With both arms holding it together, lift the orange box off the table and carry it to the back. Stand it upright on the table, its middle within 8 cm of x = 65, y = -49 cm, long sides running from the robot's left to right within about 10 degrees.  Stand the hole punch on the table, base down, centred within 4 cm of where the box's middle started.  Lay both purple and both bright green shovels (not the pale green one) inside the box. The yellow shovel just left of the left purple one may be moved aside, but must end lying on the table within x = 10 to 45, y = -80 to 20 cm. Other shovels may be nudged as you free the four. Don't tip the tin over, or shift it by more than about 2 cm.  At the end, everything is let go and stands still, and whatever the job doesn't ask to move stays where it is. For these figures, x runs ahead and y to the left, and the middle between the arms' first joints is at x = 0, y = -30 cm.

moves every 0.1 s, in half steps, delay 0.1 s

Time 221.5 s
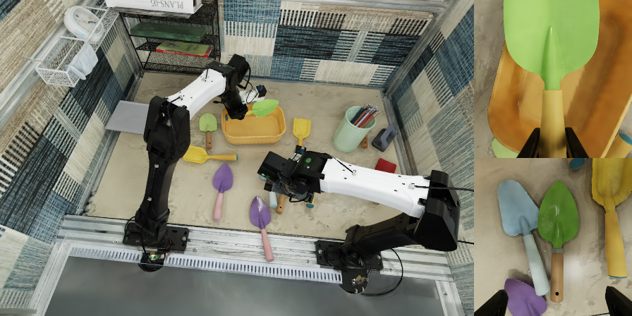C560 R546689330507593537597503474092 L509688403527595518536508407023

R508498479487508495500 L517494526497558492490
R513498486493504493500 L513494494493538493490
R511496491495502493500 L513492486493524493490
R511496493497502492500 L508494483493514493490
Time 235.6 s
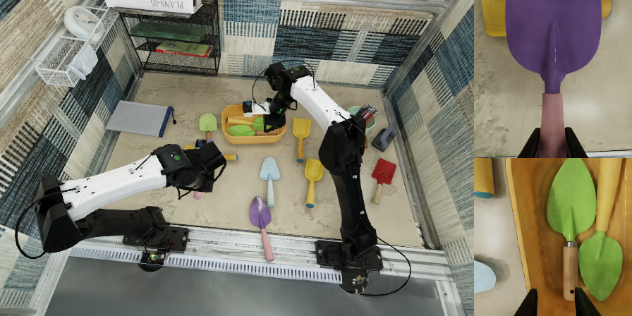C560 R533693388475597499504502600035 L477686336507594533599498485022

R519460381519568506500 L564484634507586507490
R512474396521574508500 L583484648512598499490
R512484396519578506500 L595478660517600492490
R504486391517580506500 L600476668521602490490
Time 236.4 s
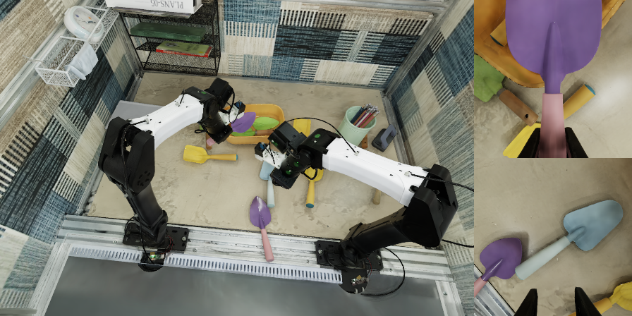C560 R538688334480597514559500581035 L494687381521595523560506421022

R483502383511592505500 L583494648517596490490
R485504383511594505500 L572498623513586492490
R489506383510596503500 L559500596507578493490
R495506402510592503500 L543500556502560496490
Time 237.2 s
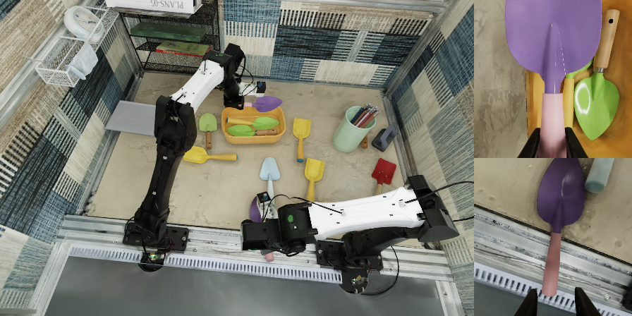C560 R530691292494597523595499530035 L509688414534593515503515401022

R502490514515524504500 L510502499495506493490
R500490520514514502500 L512500503497504490490
R498490518514508502500 L513502505497502490490
R496490519512504503500 L510502503499502492490
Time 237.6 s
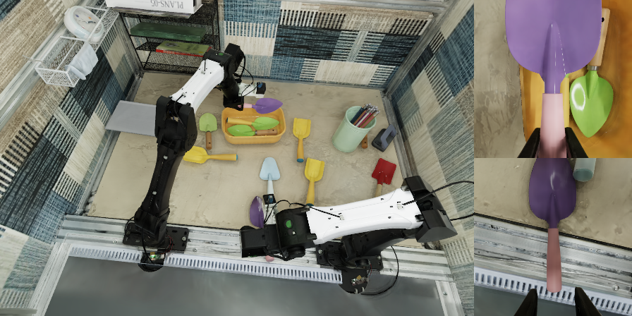C560 R530691291496597524598500518035 L509687413535593513500514401022

R496492519512502503500 L508502503
R498492516512500501500 L506498503
R499494512508500501500 L504500504
R499496506 L502500504
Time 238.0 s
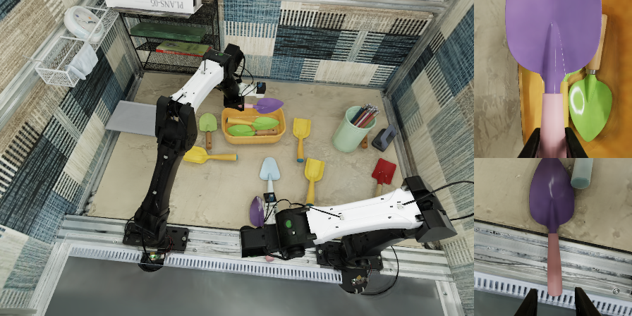C560 R530690292495596528599500517035 L510688413537592512500513401022

hold
hold
hold
hold
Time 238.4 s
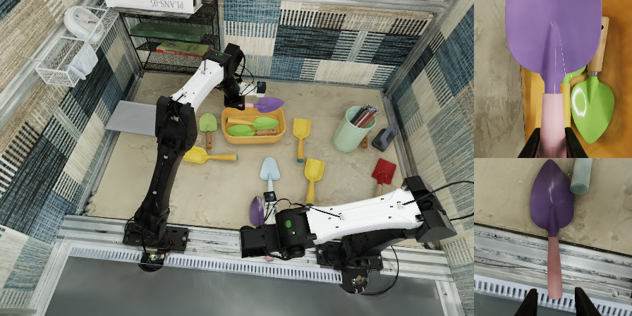C560 R530690293495595530599500517035 L511687413538592513500514401022

L498504498
hold
hold
hold
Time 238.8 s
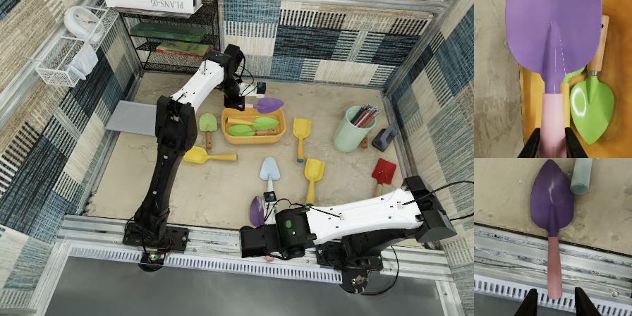C560 R530690293495595530599500517035 L511688413538592512500513401022

hold
R500512500500500500506 L498504500497500506490
R498522500500500500506 L496512500493498511490
R498552500 L494534499490498519490
R498580500 L489560493485496528490
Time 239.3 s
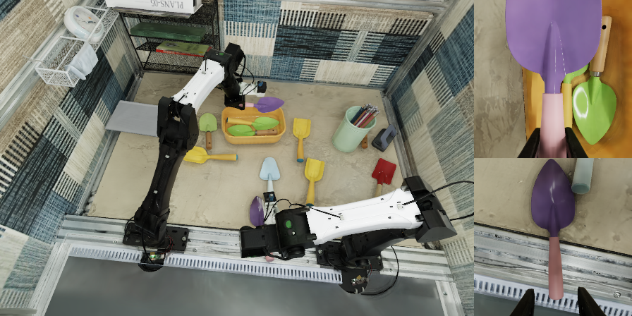C560 R530691293495595530599500517041 L511688414537592512500513401022

R498590500 L486574485483496526490
R492580501 L486576483482496522490
R486564502499500506500 L492562479486498516490
R484554502499500506500 L498554484491498511490
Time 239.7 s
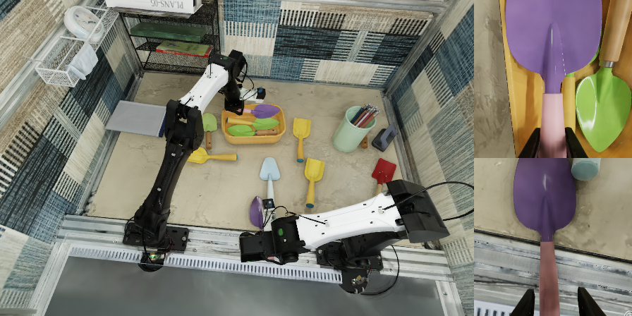C560 R531703293498595530599497517041 L509698415529596507500507400022

R488548501 L499552488495498509490
R492544501 L501542494499498506490
R496532500 L506516501
R498520502 L509494505506498501490
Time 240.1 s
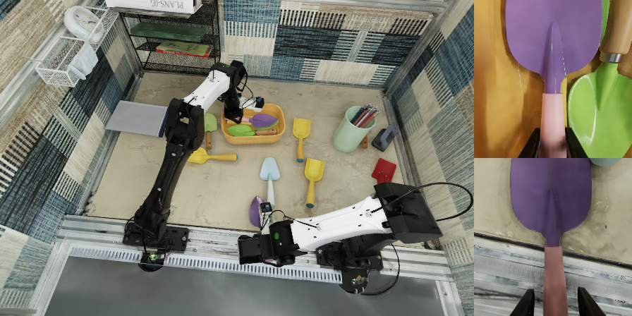C560 R530709292496595530599499517041 L508707412525597501500501400022

R498512502 L506492503506498501490
R502512502 L506492501
R504512504 L504492500
R506512503 L504492500
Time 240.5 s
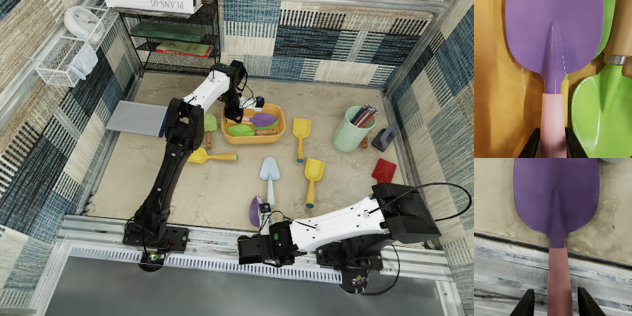C560 R529710292494595530599500517041 L508707413526597503500503400022

R506510503 L504492500
R504506502 L504492500
L504492500
L502492498
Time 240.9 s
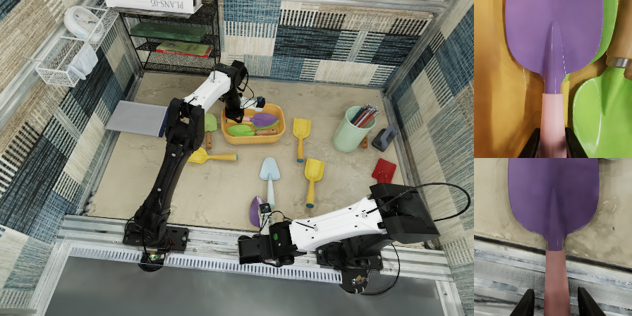C560 R529711293495595530598499518041 L509708413525597504501504400022

L498492496
L496494496
L496494496
L498494496
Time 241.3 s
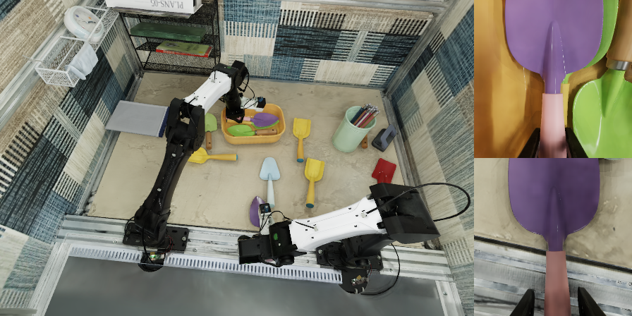C560 R529711293495595530598499518041 L509708413525597505501504400022

L498494498
L498494498
L500494500
L500494500
L500496502
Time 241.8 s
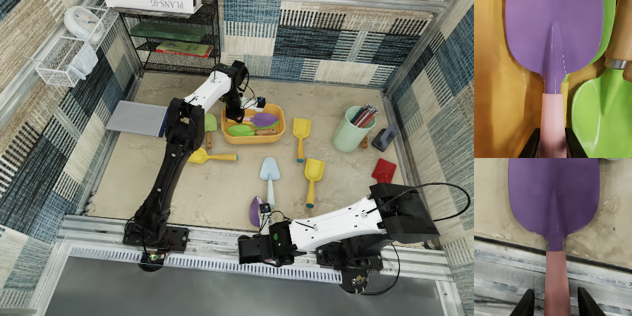C560 R529711293495595530598499518041 L509707413525597505501505400022

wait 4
L500496502
L500496502
L500498502
L502498502
L502498502
R502500500500500500460 L502498502500500500515
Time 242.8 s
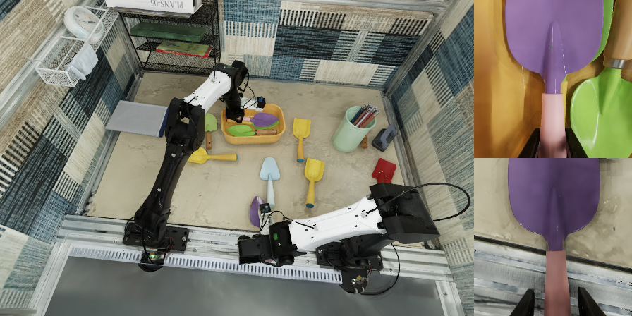C560 R529711293495595530598499518041 L509707413524597504501504400022

R502500500500500500460 L500498502500500500515
R502500500500500500478 L500500502500500500513
R502500500500500500478 L498510496
R502500500500500500478 L497510494
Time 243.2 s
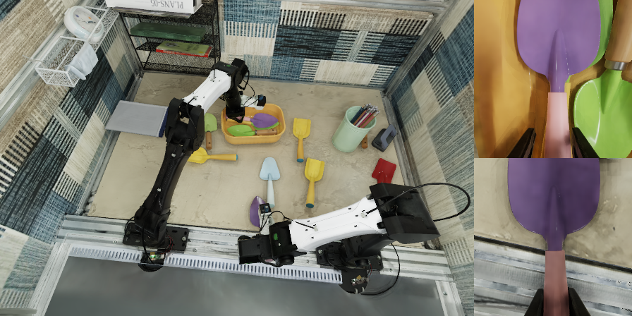C560 R529711293495595530598499518022 L509705414525597506501506400035

L497510494
R502488500 L497496494
R502476500 L498482496
R500440500 L498440498504500498500
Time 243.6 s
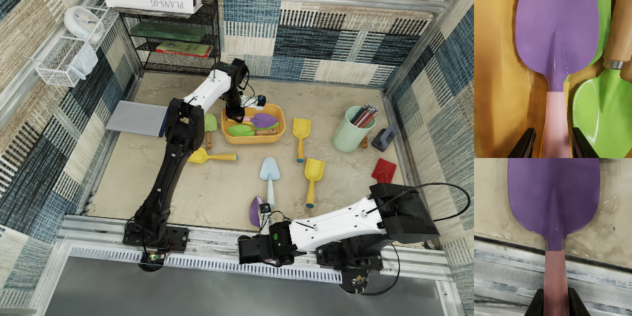C560 R530711293496595530598499518022 L509705413525597505501505400035

R498404500 L498410500511500493500
R490364517501498506490 L472416487505484493500
R492342535501496506490 L451410479501468490500
R507372582504480502490 L439430481506444481500
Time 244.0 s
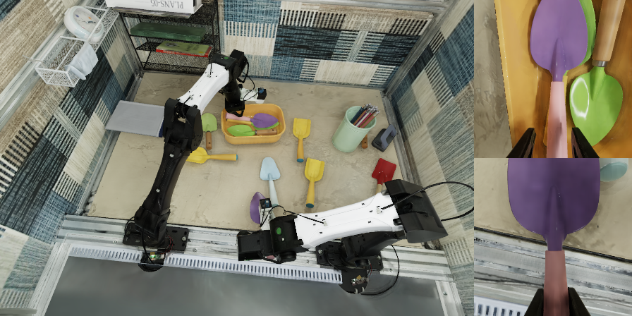C560 R528699293495596529598500517022 L508694412527596509503508400035

R517408617506460495490 L433456496515426472500
R522450642507440493490 L436482507522416465500
R509468646507424495490 L451484528534412462500
R492474646508414501490 L456480541540410461500
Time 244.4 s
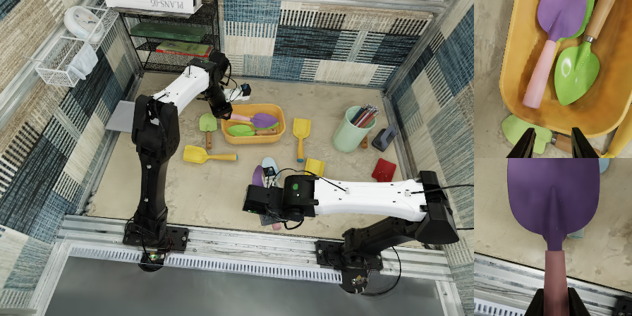C560 R533687313495596528596497527022 L495688403529594518536507407035

R479478647509408507490 L453474546542408461500
R469478650511404509490 L447466546542406461500
R458476658514402513490 L441464545542404461500
R452476662516402514490 L436464541542404461500
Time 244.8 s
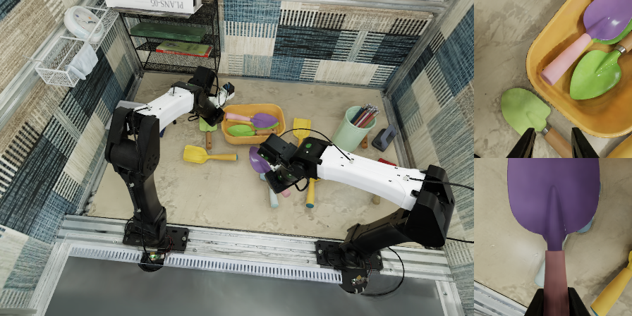C560 R537688337489597523582496556022 L486688401529586542572509431035

R454474664516404516490 L432466538542402463500
R457476666518404516490 L427466534540402463500
R458478664518406516490 L425464533540402463500
R464480657516408514490 L437464531537418468500
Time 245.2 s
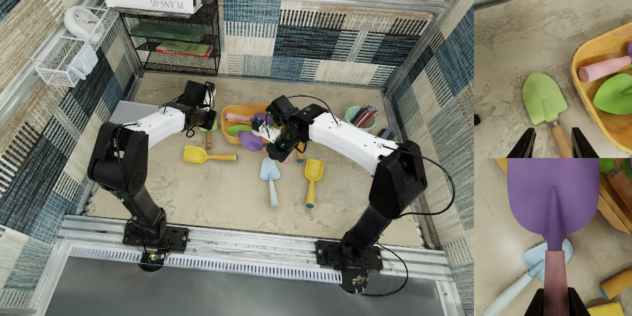C560 R536689364479596517556497583022 L477687401517575563595504470035

R471484650514410513490 L449466528533434474500
R476484628511418511490 L467470526526454483500
R482488603507426509490 L478476523519470490500
R483488560503442508490 L486480520515482494500
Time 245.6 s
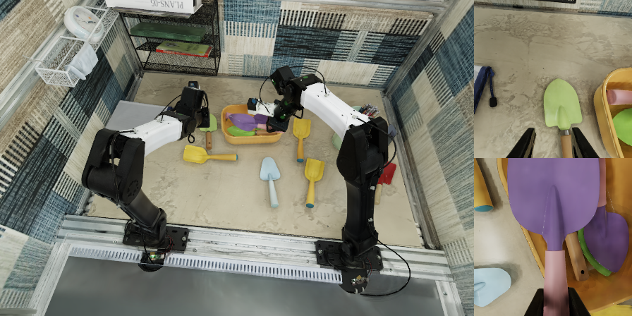C560 R534689391471595513523493597022 L470685402504568573600495498035

R484488532501454508490 L492484517514488496500
R486490502497470506490 L494484515512490499500
R485488492497480508490 L493486513510492499500
R483488492499488508490 L495490511508494499500
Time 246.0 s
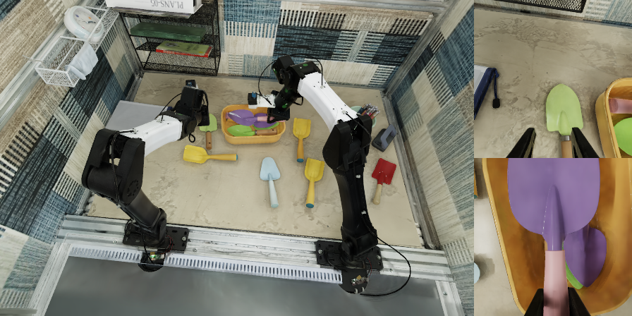C560 R534689399469595508504493600022 L469684403502565576600494503035

R481488496501492510490 L499494506506498499500
R480488502501494510490 L500498504
R482488502501494510490
R484488504503496510490
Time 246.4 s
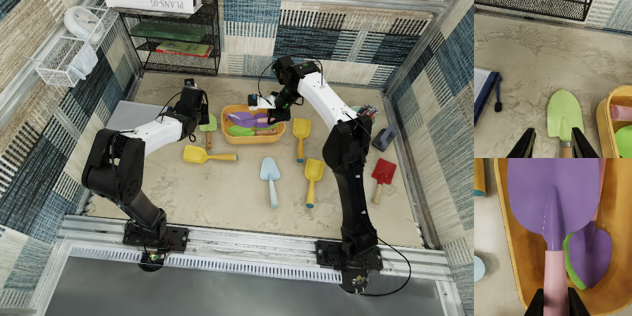C560 R534689397469595506501494600022 L468683404501563578600493505035

R488492503503498506490
R492496503
R496498504
R496498504
